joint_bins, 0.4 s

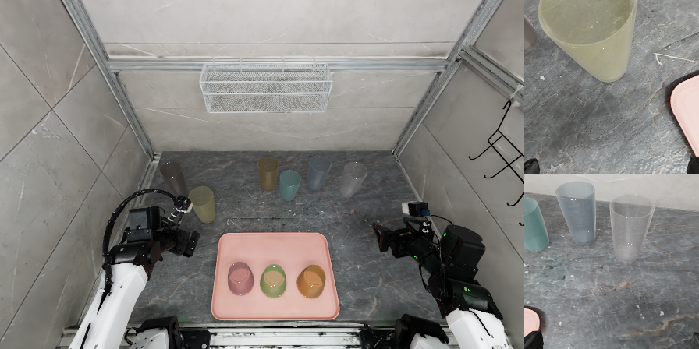R joints -15 36 24 -17 -24 -12, 271 -306 195, 88 19 -44, 21 -98 0, 92. L joints 7 56 37 -33 12 27, 278 300 147, 62 -15 -77, -37 -92 -12, 92. Camera -46 64 800, 64 0 -77, 0 -100 0

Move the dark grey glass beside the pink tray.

128 128 128 128 128 128 255 166 146 125 157 156 137 254
